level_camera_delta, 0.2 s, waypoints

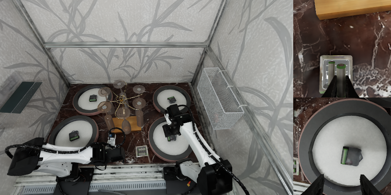R 156 773 352, -6 97 23, 97 0 26, 59. L -189 852 261, 5 87 49, 100 -3 -6, 14. Camera 904, 1 78 63, 100 -1 0

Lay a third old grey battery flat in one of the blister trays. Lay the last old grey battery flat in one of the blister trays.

R500500500500500500501 L504504500501499498486
